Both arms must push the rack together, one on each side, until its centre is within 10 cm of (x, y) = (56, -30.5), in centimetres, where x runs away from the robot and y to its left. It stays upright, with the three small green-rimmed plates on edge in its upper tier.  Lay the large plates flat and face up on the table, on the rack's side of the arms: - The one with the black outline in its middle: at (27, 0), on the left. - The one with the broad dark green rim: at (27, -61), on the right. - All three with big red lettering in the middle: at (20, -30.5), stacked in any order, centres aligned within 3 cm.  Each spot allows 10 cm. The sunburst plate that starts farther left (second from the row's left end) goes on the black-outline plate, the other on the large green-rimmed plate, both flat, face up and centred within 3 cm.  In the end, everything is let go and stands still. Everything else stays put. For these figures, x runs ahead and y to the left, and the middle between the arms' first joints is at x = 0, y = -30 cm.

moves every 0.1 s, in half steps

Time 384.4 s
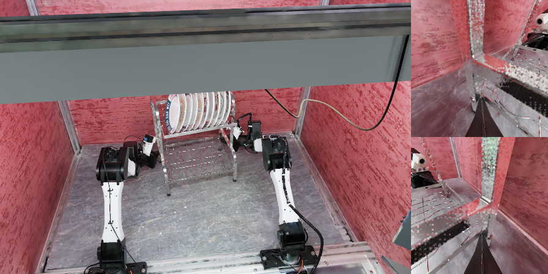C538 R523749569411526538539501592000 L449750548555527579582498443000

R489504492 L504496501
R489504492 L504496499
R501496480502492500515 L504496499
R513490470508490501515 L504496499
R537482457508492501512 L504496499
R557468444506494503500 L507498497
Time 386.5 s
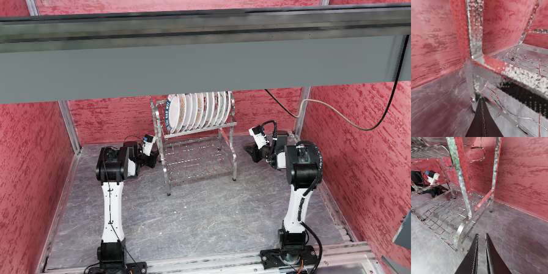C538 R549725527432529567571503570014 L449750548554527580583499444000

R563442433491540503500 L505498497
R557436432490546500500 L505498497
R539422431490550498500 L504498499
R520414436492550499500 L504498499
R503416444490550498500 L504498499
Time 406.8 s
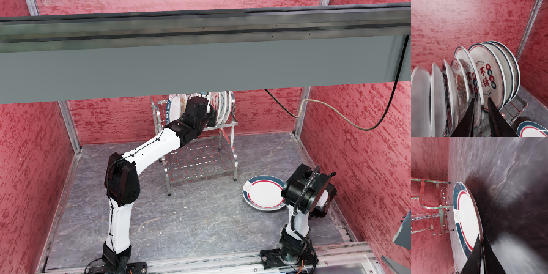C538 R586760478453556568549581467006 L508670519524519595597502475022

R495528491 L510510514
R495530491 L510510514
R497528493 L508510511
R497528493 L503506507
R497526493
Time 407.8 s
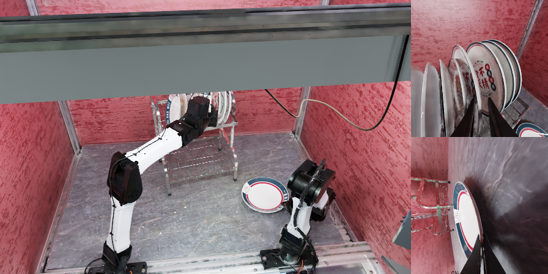C538 R586764479451553569547583469006 L509671521524519595597502475022

R502526486491504495495
R502526486491504495495
R502526486491504495495
R502526486491504495495
R502524486491502495495
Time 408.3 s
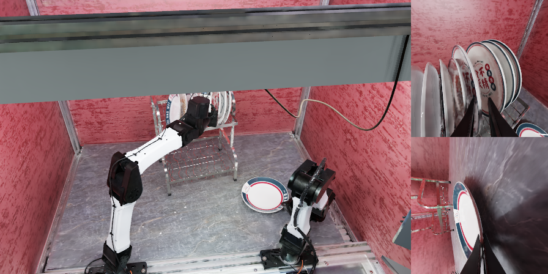C538 R585764479451553569546583470006 L509671521524519595597502475022

R500500500500500500495 L500500500
R500500500
hold
hold
R497500495498498500518 L498496502502500500478
R493500493498498502518 L498490502506500501478
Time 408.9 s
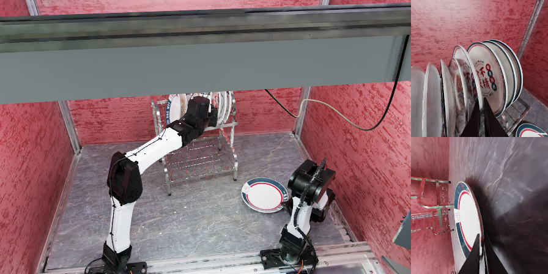C538 R585765478451553569547583470015 L509671521524519595597502476006

R494494485500498502514 L502474502512502504493
R495486477 L508460499519504507500
R498478463502502502500 L517432497533504511500
R499472455504504503500 L526406492544506515495
R498452449503502507500 L533380483554506518495
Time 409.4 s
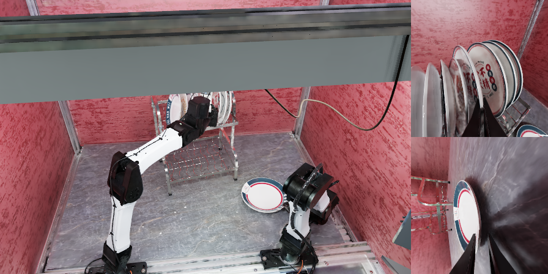C538 R587763474455554571549581469022 L509671522523518596597504476006

R496436447500502510500 L543352470562506520495
R490444462500498514500 L535354467558506517495
R483456479502494512500 L526356465553506512495
R473474490502494514500 L511360467547506507494
R493456493500500512500 L501370452539500498500
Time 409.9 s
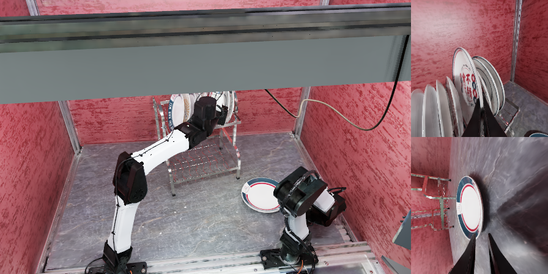C538 R588758468455556569549581467022 L518662519528505596594519471005

R515432496499506506500 L502392436529496496500
R520430499500506502500 L498406437523494493500
R513440508501506496500 L499408417520494491496
R502460512497504495500 L497410404518496489496
R505464521495506491500 L496414394514496488496
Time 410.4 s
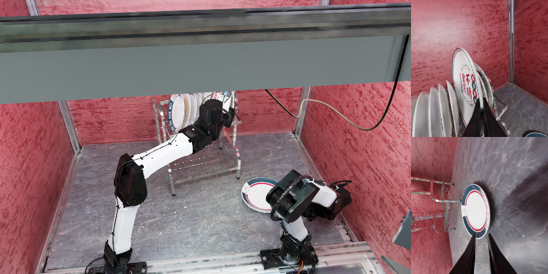C538 R591749469459558571552578466022 L524658508528501596593523473005

R502460527497504491500 L493422390512494486496
R500458526498504490500 L486432397511492483496
R498458526498502490500 L483444402508490485496
R496458524498502490500 L480452406506488485496
R496458524498502490500 L482456404505490483496
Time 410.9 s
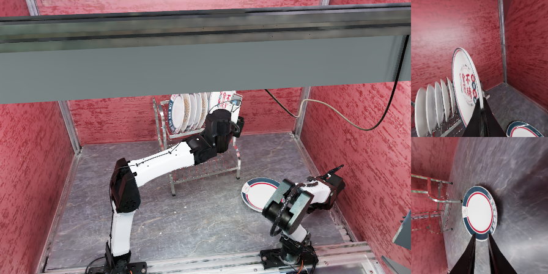C538 R590745472463563568560573466022 L530654489528499596594522473005

R494458523498502490500 L482460404505492483496
R492456523498502490500 L482470406502494484496
R492454523498502490500 L479478410502494486496
R494456523498502490500 L481484416502494488496
R492456523496500489500 L479498424503500496496
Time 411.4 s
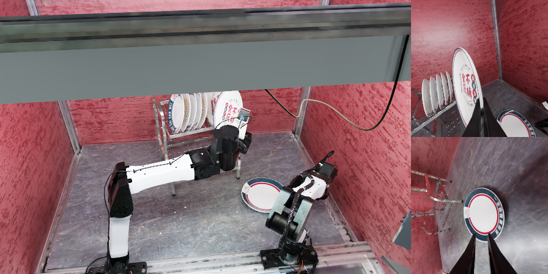C538 R587739476466568565567566467022 L534657471529500596593523472005

R489456521496500489500 L480510430501504504496
R489460517496502489500 L478508446503506507496
R491460519496502489500 L476518456504510515496
R493456521498504488500 L473534463503514521496
R495454521500504488500 L474530470503514519496
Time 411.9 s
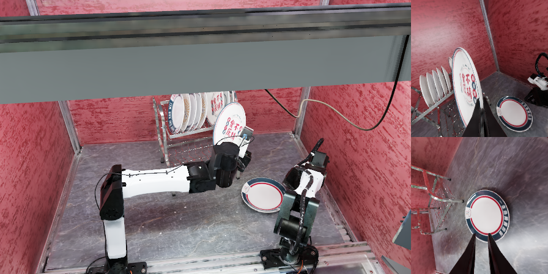C538 R584734480470572562574559468022 L534668462534506594587535466005

R492452525502504488500 L474534470503514521496
R490450529502506486500 L474540470504516525496
R487448530504506486500 L472544471504514527496
R485442534507508483500 L468548473504514527496
R484438536509510481500 L468548473504514527496
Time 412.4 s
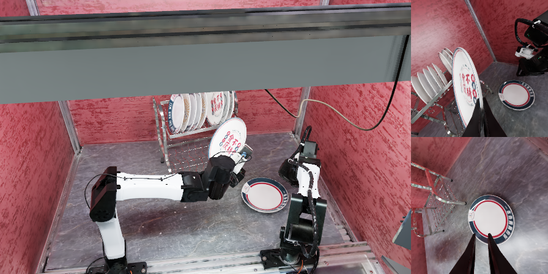C538 R580728485476575562581551470022 L531683458540515590575552458005

R484436538509510481500 L465546474502514525496
R479428541514510478500 L465548474502514527496
R475424543516510476500 L464550474504514527496
R474426540517510478500 L464548474504512525496
R473420542520512477500 L464548474504512525496
